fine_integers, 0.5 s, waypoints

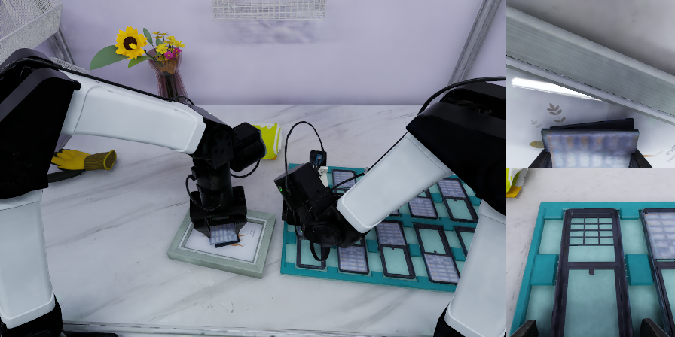R 324 -126 22, 80 -6 -59, -8 -100 -1, 69. L 237 60 27, -1 -1 -100, 18 -98 1, 51. Camera -148 -32 558, 73 5 -68, 5 -100 -2
32393,-12586,2156,27794,-1180,14023,6893,23728,6016,2678,31159,2855,-165,5100

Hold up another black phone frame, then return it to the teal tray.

32394,-12584,2158,27796,-1188,14014,6990,22852,6340,7754,31312,-2322,-146,4742
